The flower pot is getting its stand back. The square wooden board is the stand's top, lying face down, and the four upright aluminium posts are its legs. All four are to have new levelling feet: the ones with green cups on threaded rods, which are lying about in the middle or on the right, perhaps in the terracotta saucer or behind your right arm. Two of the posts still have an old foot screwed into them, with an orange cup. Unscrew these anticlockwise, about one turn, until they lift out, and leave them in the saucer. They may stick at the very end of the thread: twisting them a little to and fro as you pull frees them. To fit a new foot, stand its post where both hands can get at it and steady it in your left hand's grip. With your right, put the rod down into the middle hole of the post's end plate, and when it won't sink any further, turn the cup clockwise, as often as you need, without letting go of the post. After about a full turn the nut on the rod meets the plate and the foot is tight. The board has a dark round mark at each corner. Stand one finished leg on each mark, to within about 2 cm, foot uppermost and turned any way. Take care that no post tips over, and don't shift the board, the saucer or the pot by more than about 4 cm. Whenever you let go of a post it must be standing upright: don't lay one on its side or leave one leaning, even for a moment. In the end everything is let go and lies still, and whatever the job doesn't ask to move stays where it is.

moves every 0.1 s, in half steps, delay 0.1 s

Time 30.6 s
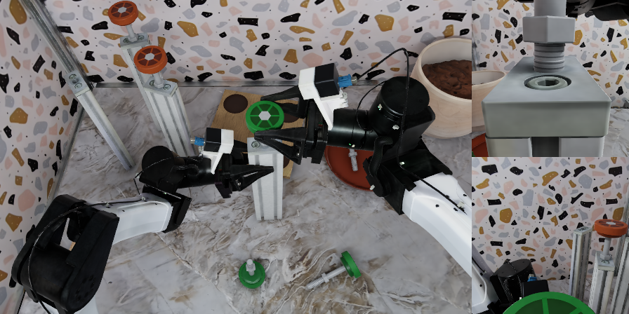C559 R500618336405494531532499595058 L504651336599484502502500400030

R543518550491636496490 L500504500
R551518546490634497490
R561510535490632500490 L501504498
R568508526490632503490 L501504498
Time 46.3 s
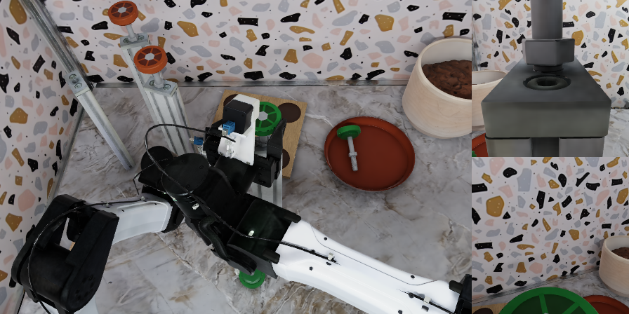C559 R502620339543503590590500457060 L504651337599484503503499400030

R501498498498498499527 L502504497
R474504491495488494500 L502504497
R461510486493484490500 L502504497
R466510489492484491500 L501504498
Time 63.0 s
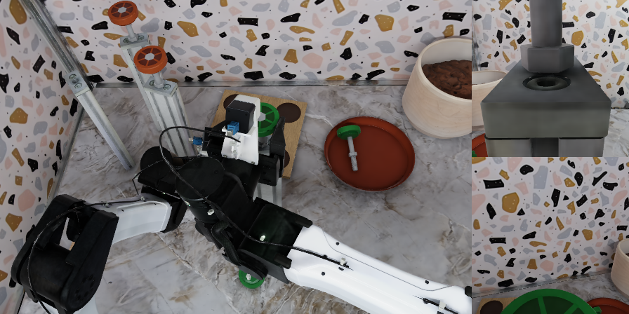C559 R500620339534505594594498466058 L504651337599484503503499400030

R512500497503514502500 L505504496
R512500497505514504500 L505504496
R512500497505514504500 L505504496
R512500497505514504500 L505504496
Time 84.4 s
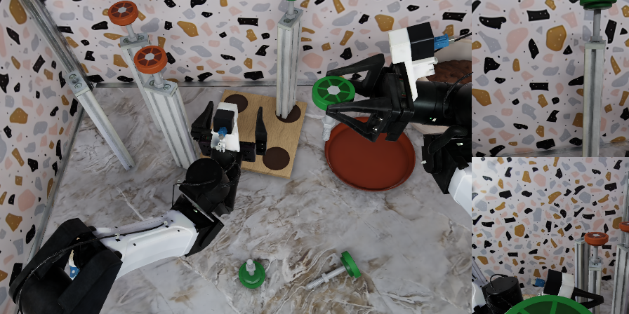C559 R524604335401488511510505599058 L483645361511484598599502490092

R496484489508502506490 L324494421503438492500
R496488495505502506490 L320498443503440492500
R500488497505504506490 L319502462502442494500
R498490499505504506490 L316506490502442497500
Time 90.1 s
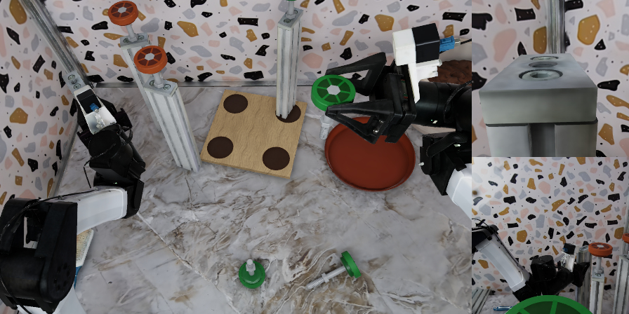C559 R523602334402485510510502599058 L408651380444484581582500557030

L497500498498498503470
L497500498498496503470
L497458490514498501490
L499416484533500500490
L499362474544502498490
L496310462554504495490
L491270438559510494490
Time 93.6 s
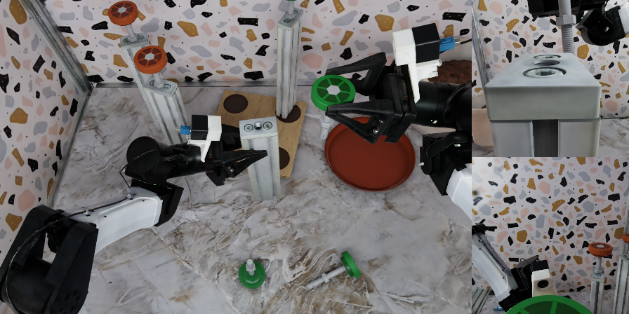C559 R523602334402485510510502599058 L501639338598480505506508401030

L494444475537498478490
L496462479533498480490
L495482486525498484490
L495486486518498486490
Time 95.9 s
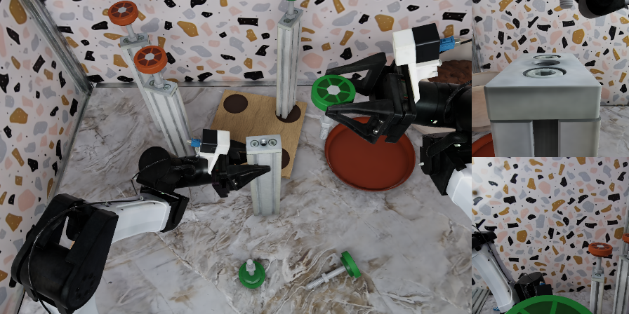C559 R523602334402485510510502599058 L503651337599484503503503400030

L500506497493502502490
L501506498493504502490
L501506498493504502490
L501506498493504502490
L500506500493502502490
L502506501492502501490
L502506501492502501490
L502506501494502501490
L502506501494502501490
L502506501494502501490
R497480498501504506490 L502506501494502501490
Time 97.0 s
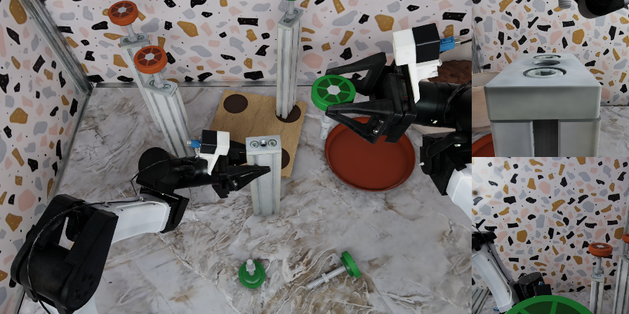C559 R523602334402485510510502599058 L503651337599484503503502400030

R491460496500508510490 L500504500
R482430494498512516490 L500504500
R478408493496516522490 L500504500
R467416500496516519490 L500504500
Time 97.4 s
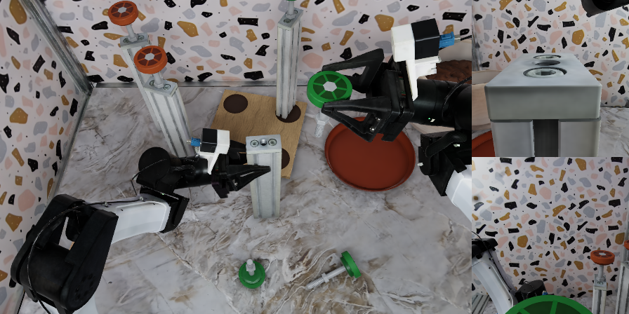C559 R520595332402481511511501599058 L503651337599484503503500400030

R460440510494512515490
R445502527496496502490
R435554537497482490490
R429598542500466483490
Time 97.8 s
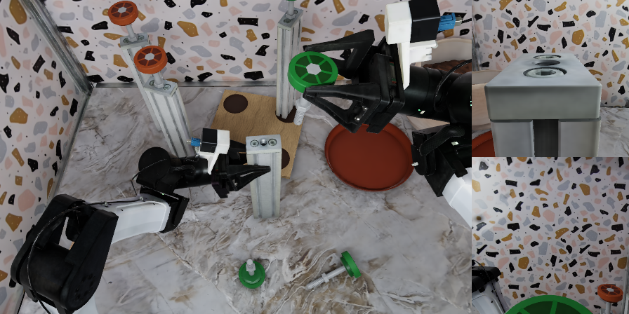C559 R512587330403476508509497600058 L503651337599484503503500400030

R425628534502454477490
R441610516503458480490
R457578498505466486490
R480540490505480494490
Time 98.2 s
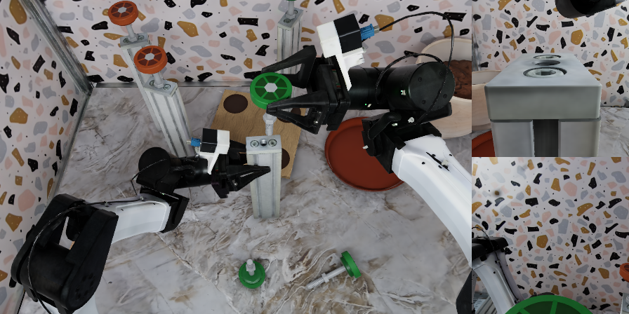C559 R501605336402486488488501599058 L503651337599484502502501400030

R492518491506490499490
R497516500
R497520508494500498490
R496522512491500498490
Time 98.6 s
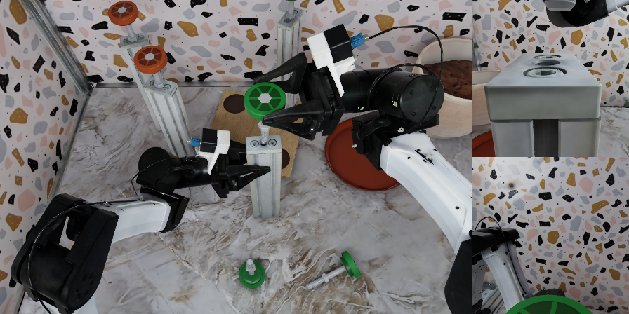C559 R500605334402486484484495599058 L503651337599484502502501400030

R495524514490500497490
R495522514490500497490
R495524514490500497490
R495524514490500497490
R495522514490500497490
R496522512490500497490
R497516510492500497490
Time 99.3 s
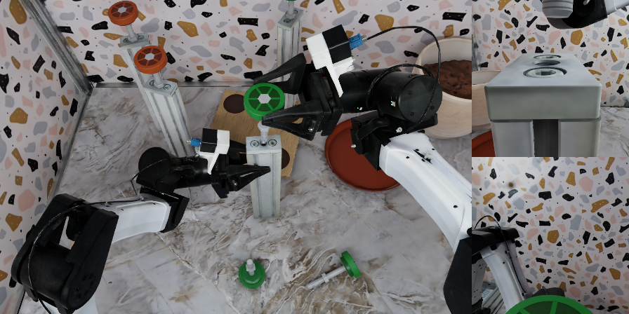C559 R500607335402486484484497599058 L503651337599484502502500400030

R499510504
hold
hold
hold
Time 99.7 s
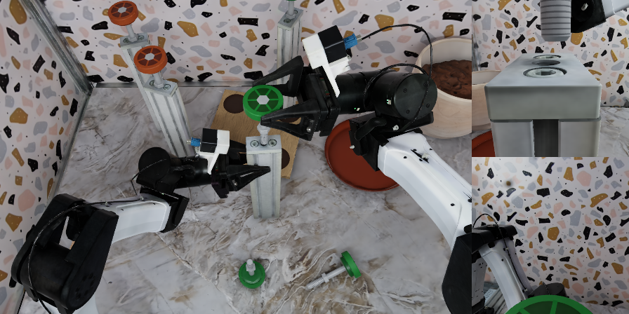C559 R500608336402487485484501599058 L503651337599484502502500400030

hold
hold
hold
hold
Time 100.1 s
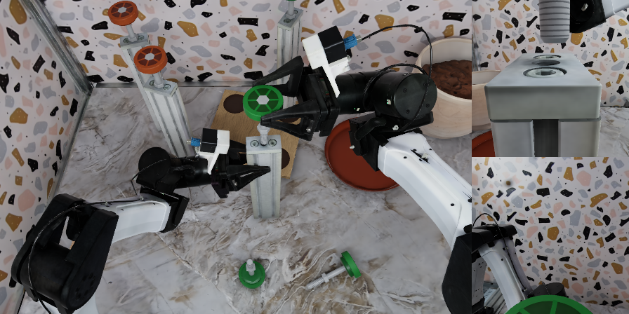C559 R500608336402487484484500599058 L503651337599484502502500400030

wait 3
R500498503
R500500507
R498500509
R499500512
R499504512
R498506509
R501508506
R500510503
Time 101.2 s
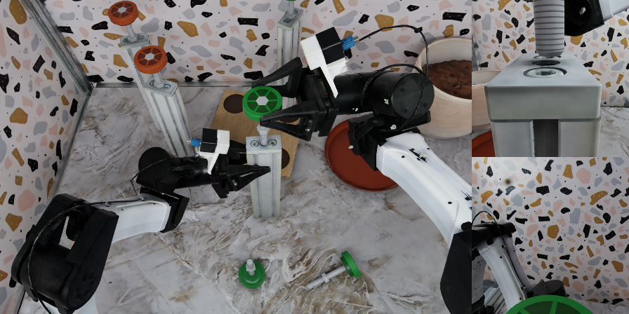C559 R500609336402487484484501599058 L503651337599484502502500400030

R500520503
R501528506
R501532506
R500534507
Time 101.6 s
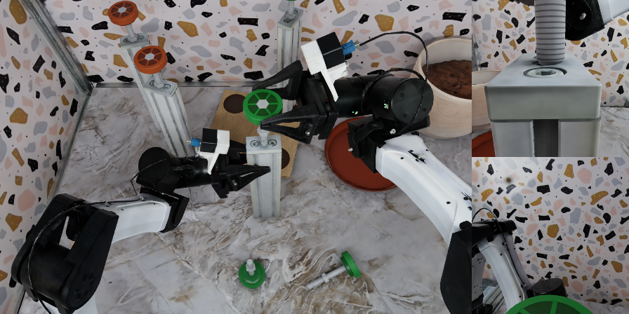C559 R500611336402487484484498599058 L503651337599484502502500400030

R498542509
R499546512
R499546512494500498490
R499542512494500498490
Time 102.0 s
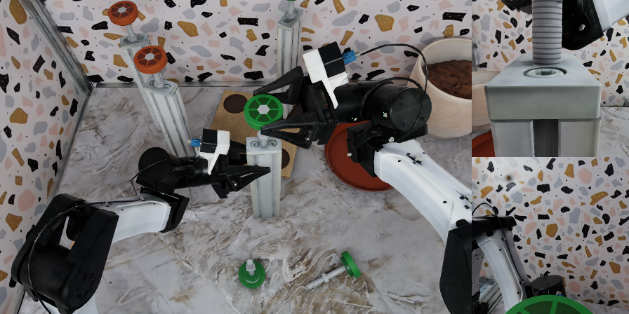C559 R500616336402487484485498599058 L503651336599484502502501400030

R500524507
R499512504
R501512506
R500512507
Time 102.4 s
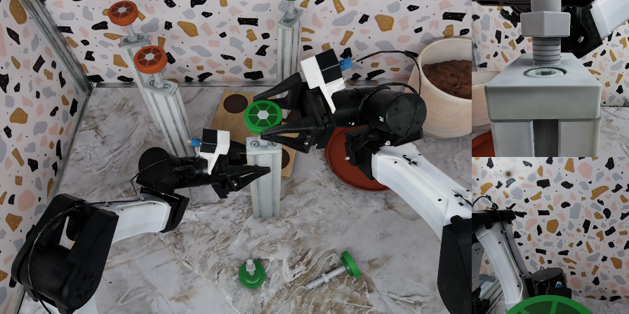C559 R500617336402487484484498599058 L503651336599484502502501400030

R500512507
R500512507
R500512507
R500512507
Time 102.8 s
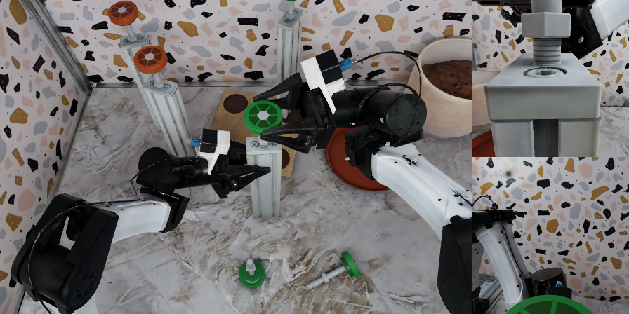C559 R500617336402487484485497599058 L503651336599484502502501400030

R500510507
R499506504
R499504504
R498504503
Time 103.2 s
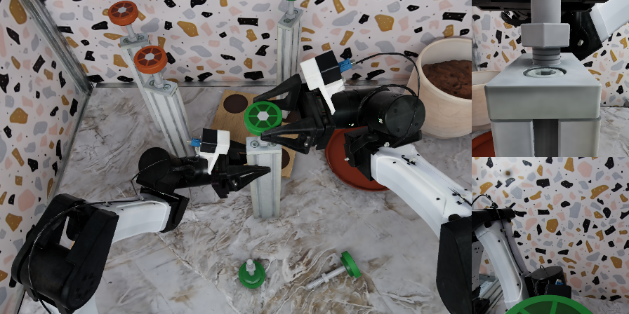C559 R500618336402487484485498599058 L503651337599484502502501400030

R499504504
R499504504
R500504503
R499504502
R499504502
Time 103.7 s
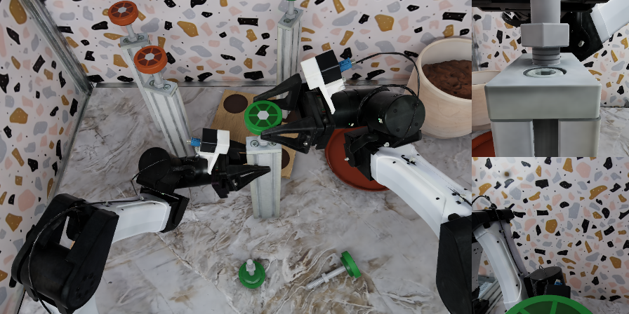C559 R500618337402486485485499599057 L503651337599484503503500400030

R499504502
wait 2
R498504503498504499490
R498504506498510499490
R496508512498528499490
R496512512500544497490 L502500494
R501522526500576493490 L502500494
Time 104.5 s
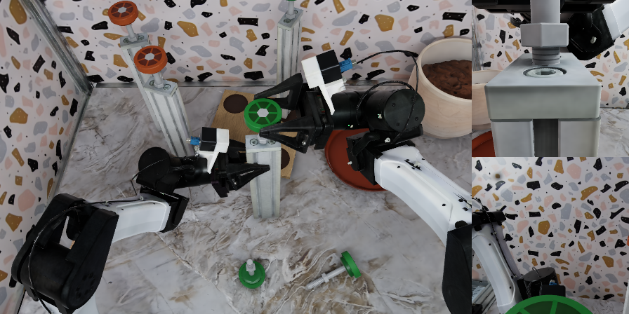C559 R500618338401485496495500600058 L503651338599484504504499400030

R507532538501604486490 L502502494
R516524539498620489490 L502500494
R526518542496628492490 L502500494
R534514541494626495490 L502500494
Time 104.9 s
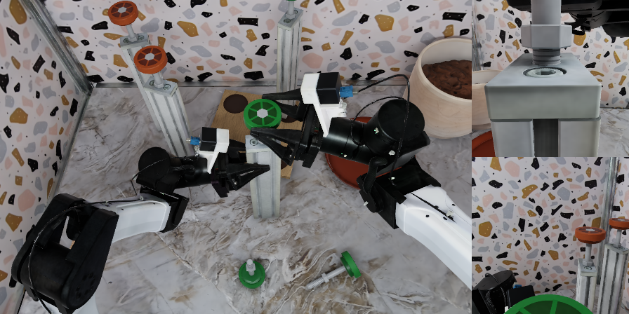C559 R499618338410486542542499591058 L503651338599484504504499400030

R542512537494624498490 L502500494
R547510530496624499490 L502500494
R552506524497622500490 L502500494
R558506516496624502490 L503500492
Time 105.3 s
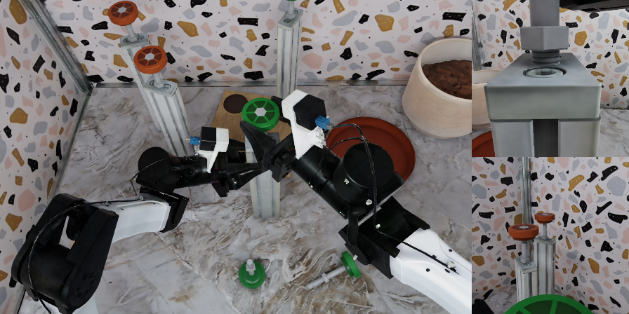C559 R499618340444487582583500556057 L502651338599484504504499400030

R561504508496624502490 L503500492
R560502503495622504490 L502500494
R561502495494620505490 L502500494
R552502494496600505490 L502500494
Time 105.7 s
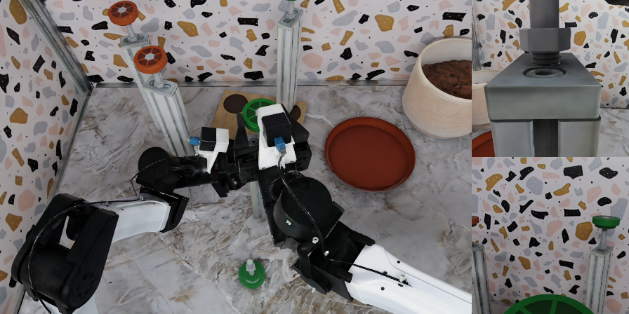C559 R500619340494487599600500506057 L503651338599484504504499400030

R542500494496580505490 L502500494
R530498493498552503490 L502500494
R519496494500534503490 L501500496
R512498497500518503490 L501500496
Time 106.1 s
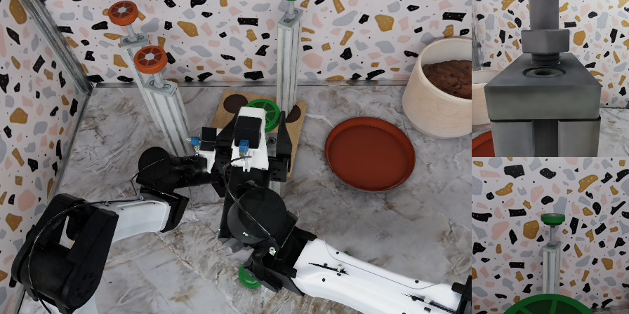C559 R501619340522486596597500477057 L503651337599484503503500400030

R508500499499510502490
R508500499
R507498500
R507498500
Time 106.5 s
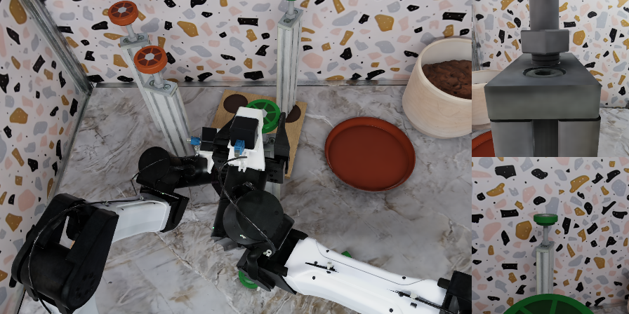C559 R501619340525486596597500474057 L503651337599484503503500400030

R507498500
R507498500
R507500500
R506498499
R506500499
R506498499
R506498499
R506500499
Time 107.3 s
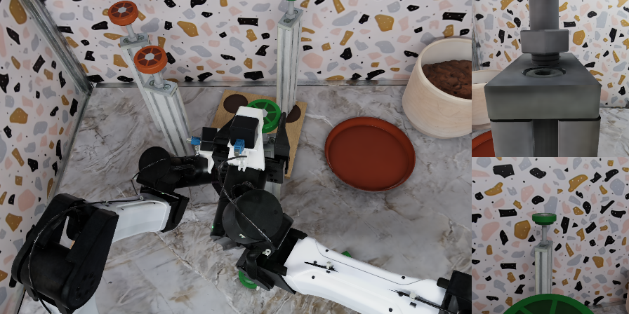C559 R501619340526487596596500474057 L503651337599484503503500400030

R504498498
R504500498
R503500500
R503500500
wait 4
R503498500500500500531
R503498500500500500531
R503498500502500501527
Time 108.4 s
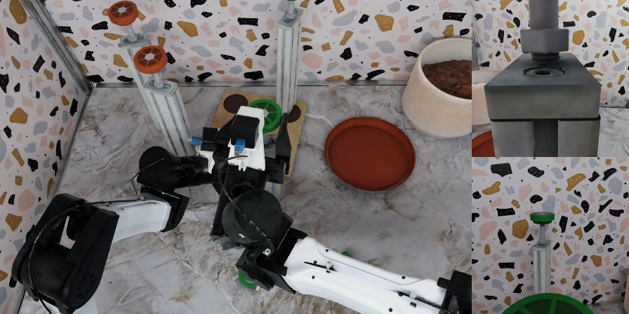C559 R502620340529488595596498471086 L503651337599484502502501400030

R496490499505496504500
R493488500508494503500 L495500506
R491488498508494503500 L496500505
R491490498506494505500 L495500506
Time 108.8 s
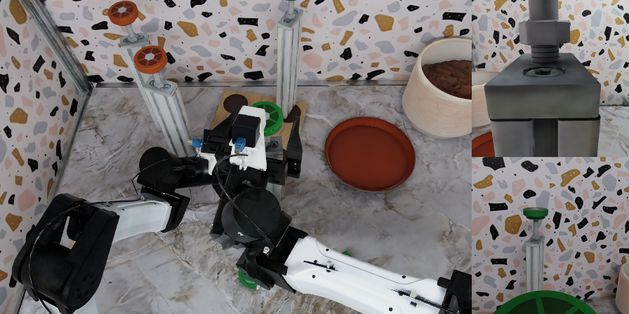C559 R503620340530488595595498470086 L503651336599484501501502400030

R487494500505482504500 L496500505
R483496502502470501500 L496500505
R475502504496444499500 L496500505
R472502504490422500500 L496500505
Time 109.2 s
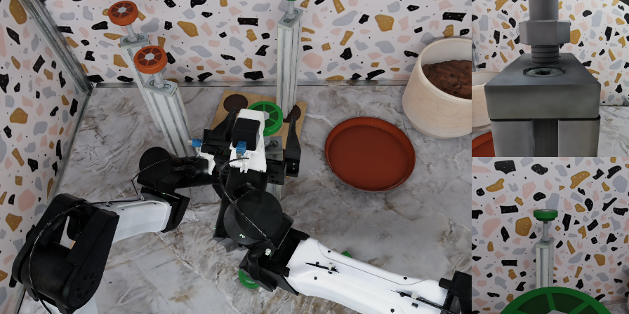C559 R500621340519487597598498481086 L503651336599484501501502400030

R465504494484396501500 L496500505
R453504480480374503500 L496500505
R450502467482368501500 L498500503
R448500456486368499500 L498500503
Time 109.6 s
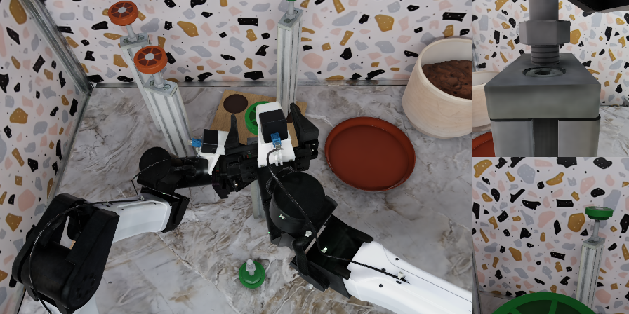C559 R501621342471493595596497529086 L503651336599484501501502400030

R451500448488372496500 L499500504
R454500441489372494500 L498500503
R463494435492372494500 L498500503
R471480431495370496500 L498500503
